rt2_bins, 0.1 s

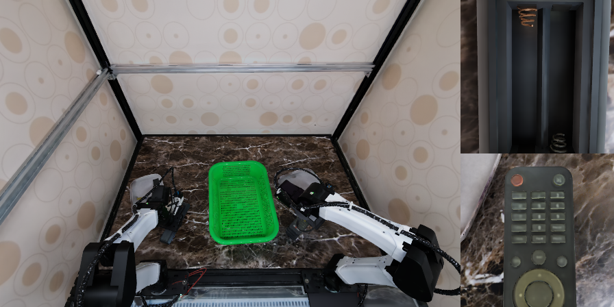R 209 -245 152, 38 -43 -82, -76 -64 -1, 73. L 218 286 29, 25 -11 -96, -33 -94 2, 47. Camera -129 65 881, 65 -1 -76, -1 -100 1

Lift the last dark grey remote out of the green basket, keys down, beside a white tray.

0 128 128 128 128 128 128 55 128 128 126 128 128 128 247
